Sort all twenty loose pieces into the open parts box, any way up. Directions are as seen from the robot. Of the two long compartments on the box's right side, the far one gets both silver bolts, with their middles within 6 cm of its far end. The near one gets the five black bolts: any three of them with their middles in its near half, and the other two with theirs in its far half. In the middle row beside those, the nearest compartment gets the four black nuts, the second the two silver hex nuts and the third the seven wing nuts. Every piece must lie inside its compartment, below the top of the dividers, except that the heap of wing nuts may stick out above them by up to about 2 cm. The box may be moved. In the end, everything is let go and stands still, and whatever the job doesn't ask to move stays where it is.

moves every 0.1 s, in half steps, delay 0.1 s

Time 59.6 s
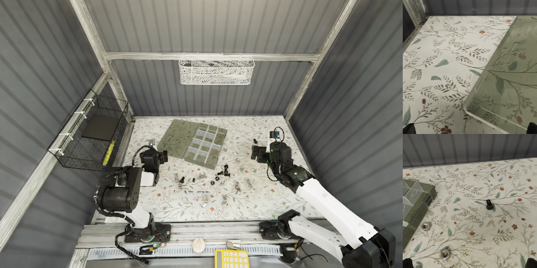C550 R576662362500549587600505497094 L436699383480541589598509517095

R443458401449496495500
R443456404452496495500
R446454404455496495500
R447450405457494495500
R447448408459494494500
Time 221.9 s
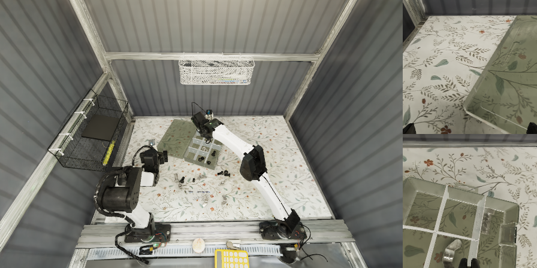C550 R520689413523569569597482485004 L436699383481541589598509517095

R493500513513504498497
R493506510511504497497
R490504510511504500497
R490498510511504500497
R492494509511504500497
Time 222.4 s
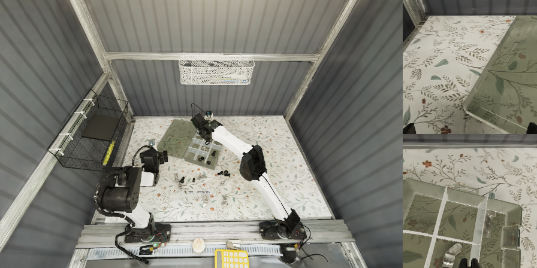C550 R520691414524568570597482484004 L436699383481541589598509517095

R493490507511504500497
R493486507510504501497
R492484506510504501497
R492484506510504501497
R492482506510504501497
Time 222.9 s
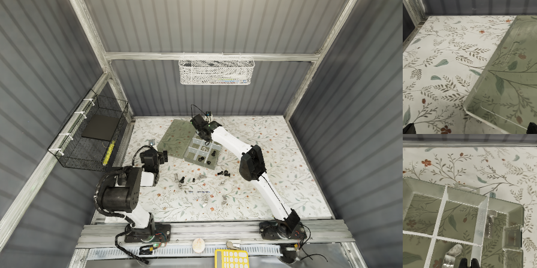C550 R520693414525567570597481484004 L436699383481541589598509517095

R492478506510504501497
R493476507511504503497
R494474506511504503497
R494474506511504503497
R494474506511504503497
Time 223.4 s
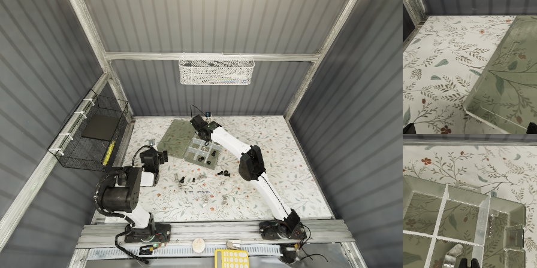C550 R520693414525567570597481484004 L436699383481541589598509517095

R494474506511504503497
R494474506511504503497
R494474506511504503497
R494476506509502503497
R496480504507502504497
R499482504506502503497
R499482504
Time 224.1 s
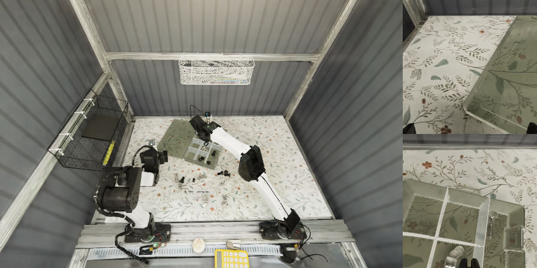C550 R519692414526565571597481482004 L436699383481541589598509517095

R500484503
R497484503
R497486503
R497486503
R497484503
R497486503
R497484503
R496502499496498502497
R494520494490496502497
R493538496490496502497
R491556495489496500497
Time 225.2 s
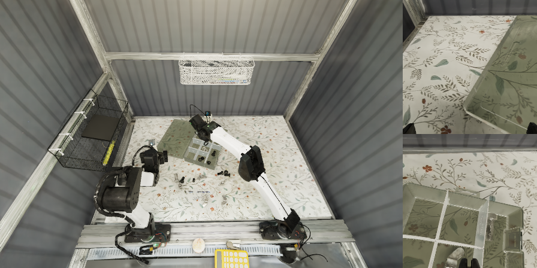C550 R519691414526565572596481482004 L436699383481541589598509517095

R493564496489498500497
R491564497490498502497
R490552499492498503497
R491542497494498503497
R493536499
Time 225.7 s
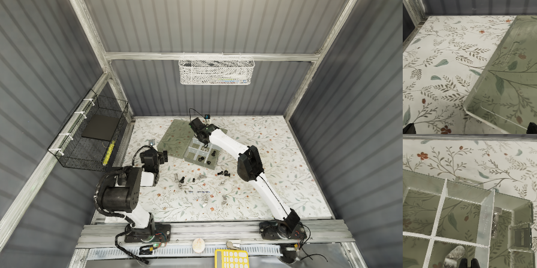C550 R519698414528566570596479482004 L436699383481541589598509517095

R496536499
R496532499497498503497
R494522503
R496514504500500503497
R496508504
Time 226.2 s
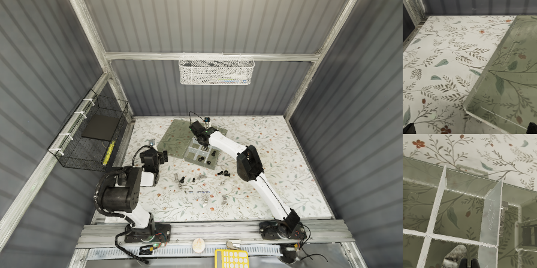C550 R520704414528566569596478482004 L436699383481541589598509517095

R496508502
R496508502
R497508503
R496508502
R496508502
R496508502
R496508502
R496508502
R497508503
R496508502
R496508502
R496508502
R496508502
R497508503
R496506502
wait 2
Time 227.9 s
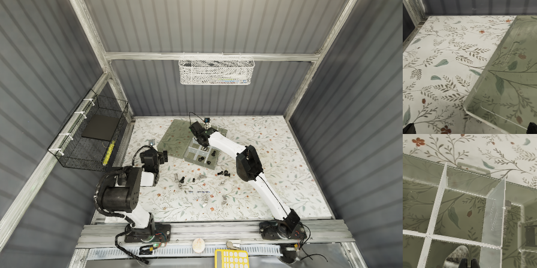C550 R519706414529567569596478482004 L436699383481541589598509517095

hold
hold
hold
hold
R500504497
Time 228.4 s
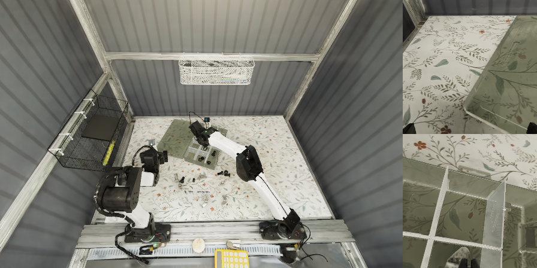C550 R519705414528566569596479482004 L436699383481541589598509517095

R500504497
R500504497499498501519
R500504497499498501519
R500504497497498500514
R500502497
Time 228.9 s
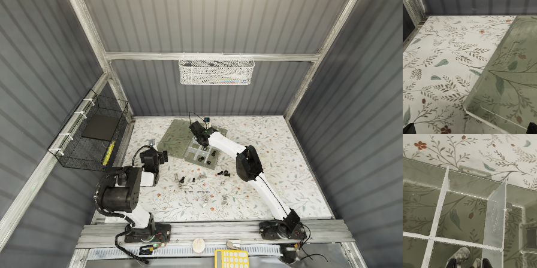C550 R519705415528566570596479482022 L436699383481541589598509517095

R500502497
hold
R498478487492496503500
R497454480486496506500
R497430448480496509500
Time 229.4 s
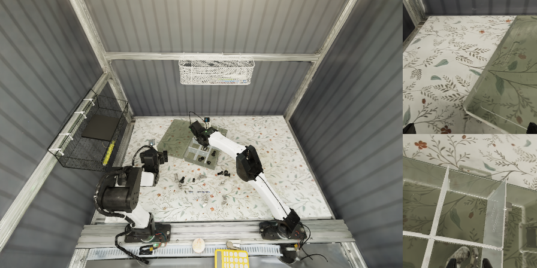C550 R519704414527567569596479482022 L436699383481541589598509517095

R500418419476498510500
R505446391470498508509
R502446383475498509509
R500448384479500510505
R501456418485502510500
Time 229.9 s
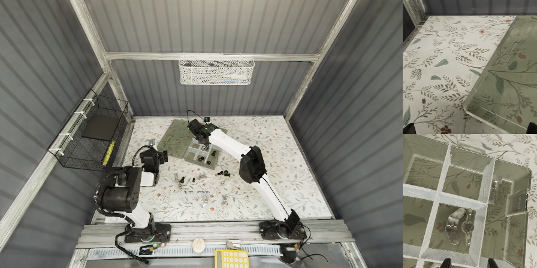C550 R517695400524576560597481486030 L436699383481541589598509517095

R503468422485502510508
R507480415483502509508
R511482399482502507500
R504472418486502509500
R500468419489502512507
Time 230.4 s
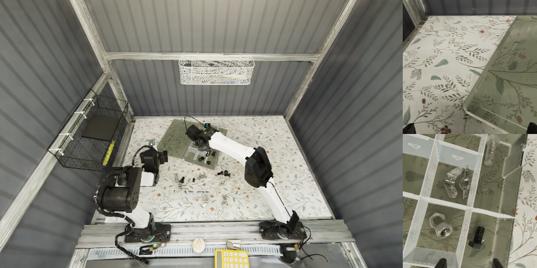C550 R516694385522582553598483487038 L436699383481541589598509517095

R504474415486504512507
R511482399483504509500
R507480418486502509500
R505482416485502507508
R508486414483502509508
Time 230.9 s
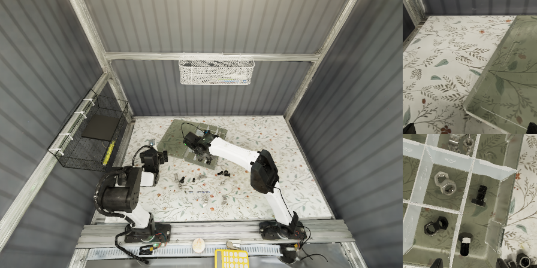C550 R514693371518586548598487488046 L436699383481541589598509517095

R511490399480502509505
R511488416483502506500
R508486416485502507500
R509490412485504507500
R515498398480504506500
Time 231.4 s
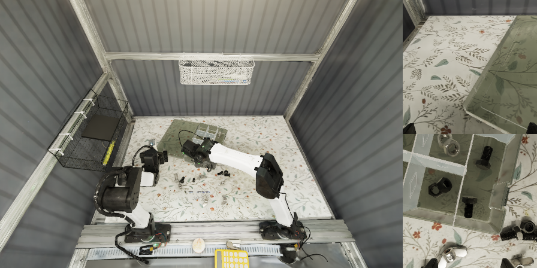C550 R512693357514590541599490488052 L436699383481541589598509517095

R512492418483502506500
R507492418483502509500
R505496416485504510500
R501500404482504513500
R498502395482502513500
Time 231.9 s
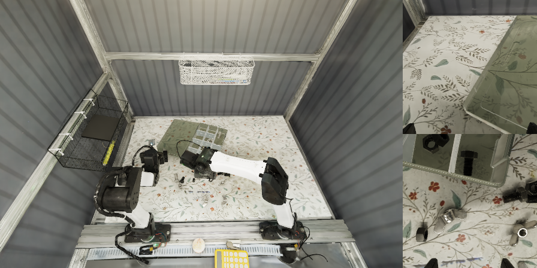C550 R510695342510594534599493488052 L436699383481541589598509517095

R498502395480504512500
R503504398479504510500
R507500423483504509500
R511504425480504509500
R510506429478504509500
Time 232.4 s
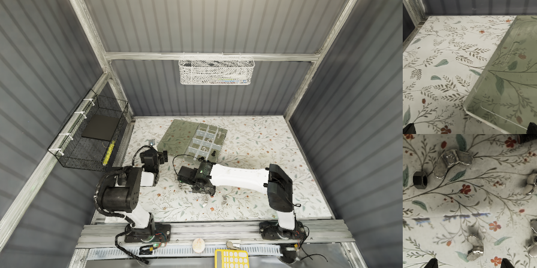C550 R507698325505597525599498489052 L436699383481541589598509517095

R511508425475504509500
R510504435478502509500
R513510457485502505500
R515514476490502502500
R515516487
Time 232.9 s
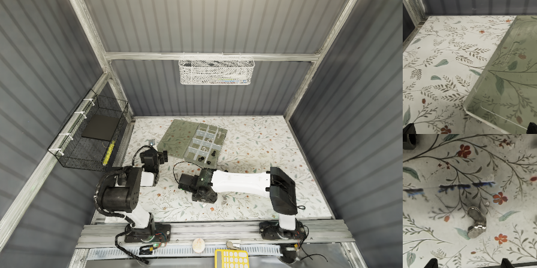C550 R506702315501599516599501487052 L436699383481541589598509517095

R518518490496500496500
R520518491496500496500
R521522492497498494500
R524526492497498492500
R524526492497498492500
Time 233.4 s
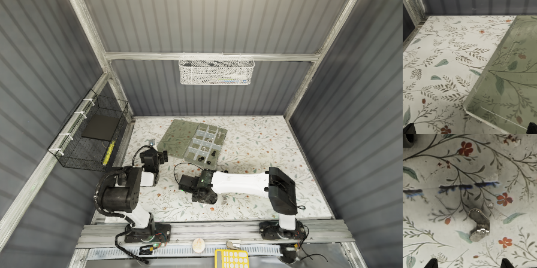C550 R506704315500599516599502487052 L436699383481541589598509517095

R522524494497498492500
R524522492496498490500
R524520492496498490500
R527516492496498490500
R527516492496498490500
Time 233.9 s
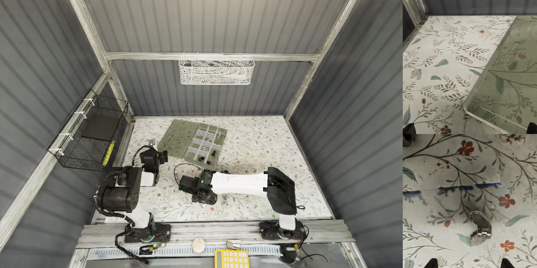C550 R506705315499599516599503487052 L436699383481541589598509517095

R527516492496498490500
R527514492496500490500
R527514492496500490500
R527514492496498490500
R527514492496498490500
R527514492496498490500
R527514492496498490500
R527514492496500490500
R524512492497500492500
R520510494497500492500
R520510494497498492500
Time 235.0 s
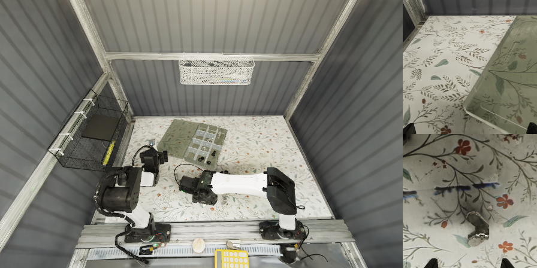C550 R507706315500599516599502487053 L436699383481541589598509517095

R520508494497498492500
R520508494498498493500
R520508494498500493500
R520508494498500493500
R518508495498498493500
R518508495498498493500
R518506495498498493500
R518508495498500493500
R518506495497500494500
R518506495498498493500
R518514495495500482500
R520522497494502472500
R516532507495500473500
R516532512497500480500
R519526515498498484500
R516514515500498489500
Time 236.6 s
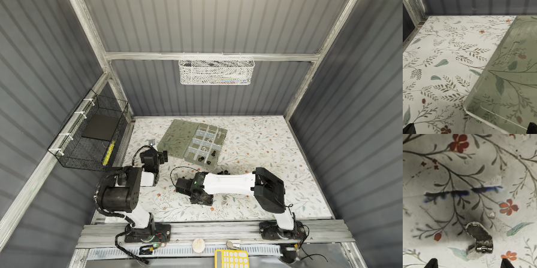C550 R506712315509599513599492486053 L436699383481541589598509517095

R516512510500498492500
R521512507500500492500
R524514504500500492500
R527520501501500490500
R530524498500502489500
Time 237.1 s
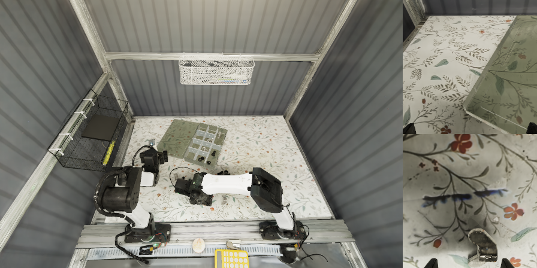C550 R506714315510599513599491487053 L436699383481541589598509517095

R530524498500502489500
R527520501500502492500
R526514502500502492500
R523510502500502492500
R521508504500502492500
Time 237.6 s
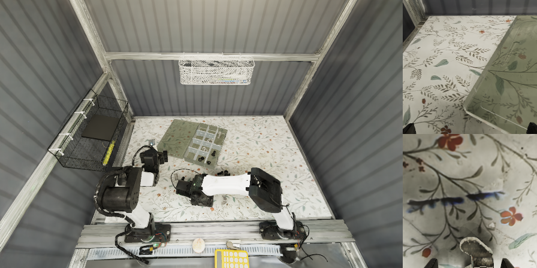C550 R507717315512598513599490486053 L436699383481541589598509517095

R521508504500502492500
R521506504500502492500
R521506504501502493500
R521506504501502493500
R521506504500502492500
R523506502500502492500
R523506502500500492500
R523506502500500492500
R523506502500500492500
R523506502500500492500
R523506502500500492500
R520504502500500492500
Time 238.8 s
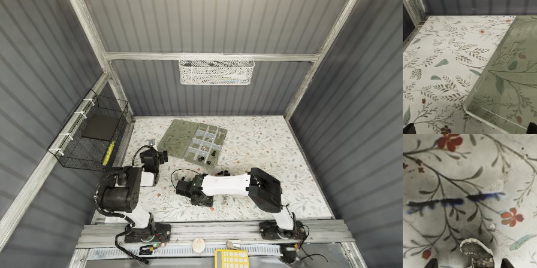C550 R507717315512598513598490486053 L436699383481541589598509517095

R516502501500500494500
R513500501
R511502500
R510500498
R508498500
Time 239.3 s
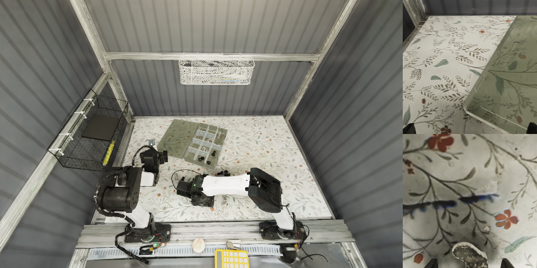C550 R509718315514598513598488486053 L436699383481541589598509517095

R508498500
R507498501
R507498501
R508498500
R508498500
R508498500500500497460
R507498498500500497460
R506498500500500497479
R506498500500500497494
R506498500500500497494
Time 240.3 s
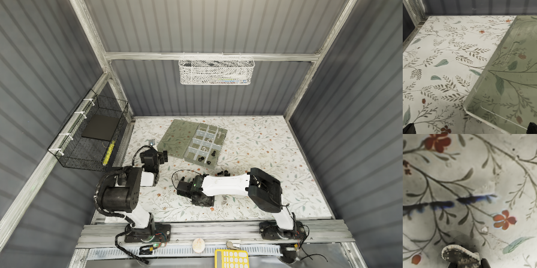C550 R509718315514598513598488486019 L436699383481541589598509517095

R506498500499500499494
R503458506501502501481
R500418508504502504490
R504394540510502507490
R503376572516502512490
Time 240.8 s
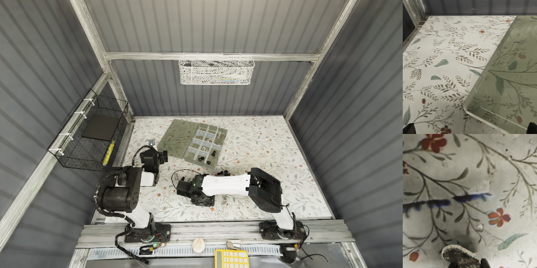C550 R509715315515598513598486486019 L436699383481541589598509517095

R511394596517504511490
R516420601517504505490
R516444590513500501490
R506452583513498504490
R498454584514498508490
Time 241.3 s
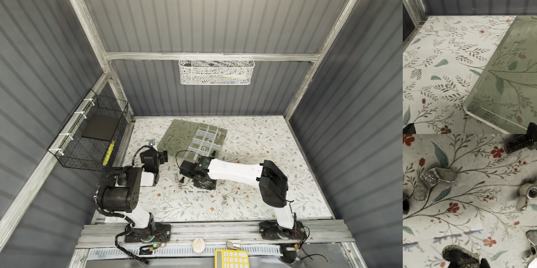C550 R511702332511597521598493480019 L436699383481541589598509517095

R492458589516498510490
R490468571514498508490
R492470575514498508490
R493470579514498508490
R492466595516498510490
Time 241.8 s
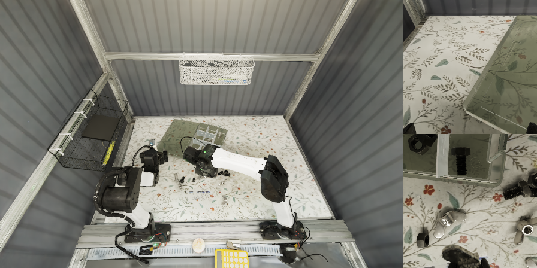C550 R512697346508596527597498478019 L436699383481541589598509517095

R492470578513498510490
R493472579514498508490
R493472579514498508490
R491468594517500511490
R493470574513498510490
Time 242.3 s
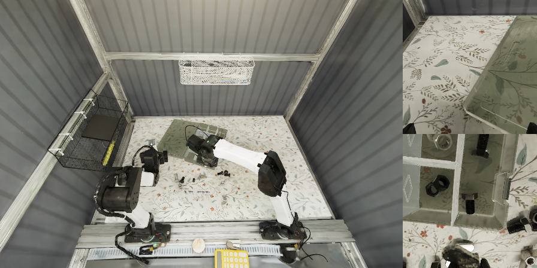C550 R512694360506595532597502476019 L436699383481541589598509517095

R495472581514500511490
R489472587513498512490
R484470595515498517490
R491472602514498514490
R499474599513500512490
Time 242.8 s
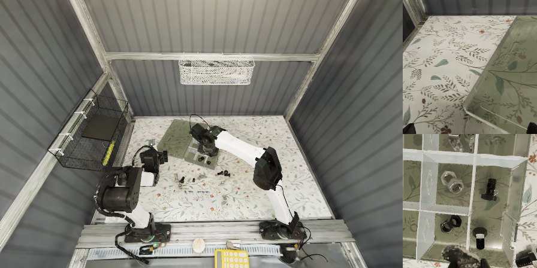C550 R514692376503593537596507474019 L436699383481541589598509517095

R499476591512498511490
R496478588510498513490
R495480586510496513490
R492478592512496514490
R492480564509496511490
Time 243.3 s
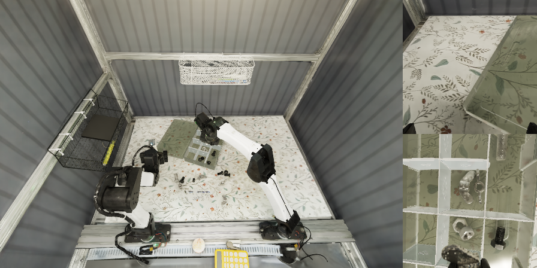C550 R515691394501590543595513472018 L436699383481541589598509517095

R490480562513496515490
R490480560517496517490
R485474568522498521490
R477474570523496522490
R479490554519498518490
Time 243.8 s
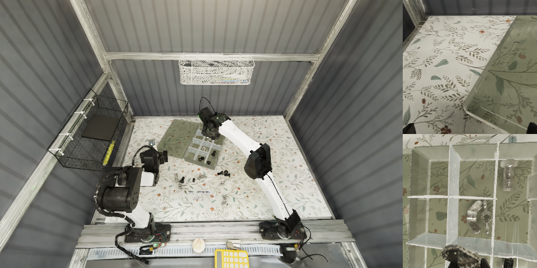C550 R517691405498587549594518472018 L436699383481541589598509517095

R477496539514498514490
R472498526512498511490
R476500522509498511490
R479504519507500510490
R481502517509500508490
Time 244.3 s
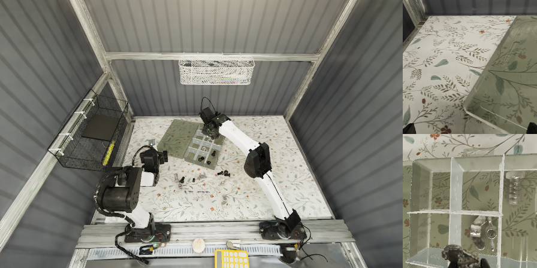C550 R517694409497586551594520471018 L436699383481541589598509517095

R481502515507500507490
R481504515507500507490
R481498515507500507490
R481492515509500508490
R481486515509500508490
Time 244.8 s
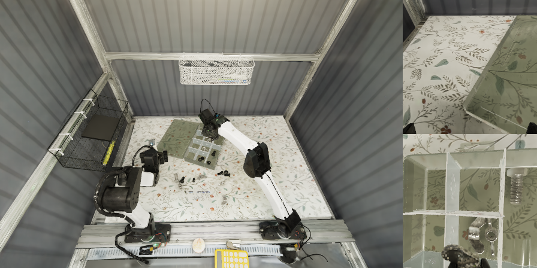C550 R517697409498587550594519471018 L436699383481541589598509517095

R481482515510500510490
R481482515509500508490
R481482515509500508490
R482482513509500508490
R482478513509500508490
R482474513510500510490
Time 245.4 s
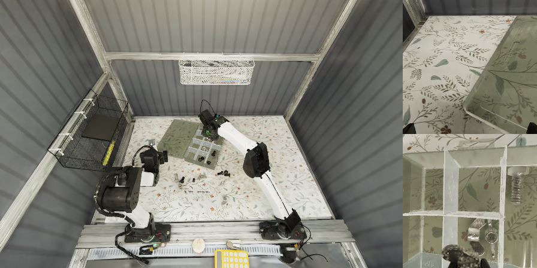C550 R517699410498587550594519470018 L436699383481541589598509517095

R482474513510500510490
R482474513510500510490
R482474513510500510490
R482476513510498510490
R483476512509498508490
R487478507506498506490
R487476505506498506490
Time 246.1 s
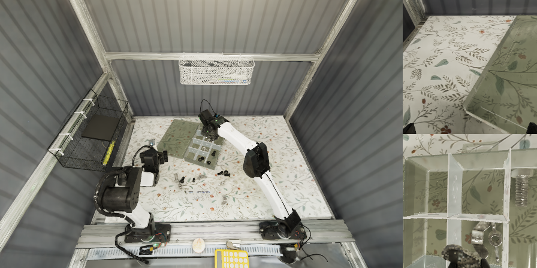C550 R516698411497586551593521470018 L436699383481541589598509517095

R489476506506498506490
R489476506506498506490
R489476506506498506490
R489478506506498506490
R487476505506498506490
R490478504506500506490
R490478504506498506490
R490478504506498506490
R492478503504498504490
R492480500
R492480500
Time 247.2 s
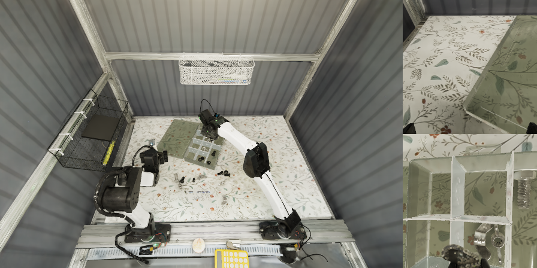C550 R516698411496585552593522470018 L436699383481541589598509517095

R490492496497498503490
R488504489490496502490
R484504493493496504490
R484514493496496504490
R491532492494498500490
R493540493
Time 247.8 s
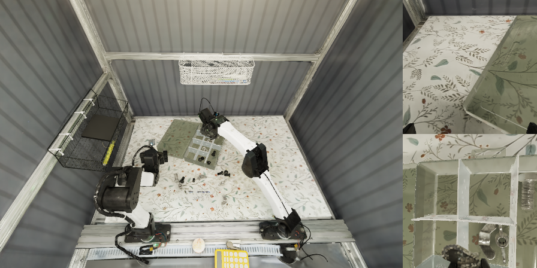C550 R515697412495586552593523471018 L436699383481541589598509517095

R491534497497498500490
R493534499
R490520502
R492522500500498500490
R493516502
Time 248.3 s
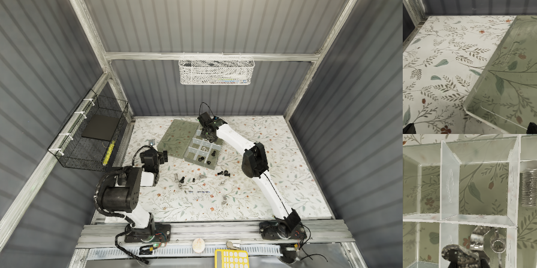C550 R515705411497587549593520470018 L436699383481541589598509517095

R492514503
R493522502500500500490
R496522499
R494516500
R496516499
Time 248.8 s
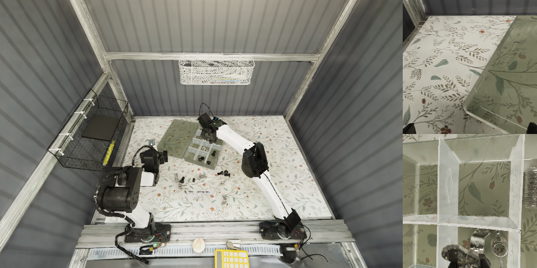C550 R515706411497587550593521470018 L436699383481541589598509517095

R496516499
R496516499
R497516497
R497516497
R497516497
R496514499
R496514499
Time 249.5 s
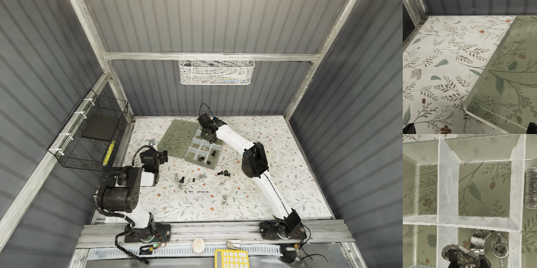C550 R515706411497587550593521470018 L436699383481541589598509517095

R496514499
R497514500
R496512499
R496512499
R496512499
R497512500
R496512499
R496512499
R496512499
R496512499
R496512499
R496512499
R496512499
R497510500
R497506500
R497506500
R497506500
R497504500500500500514
R497506500499500499511
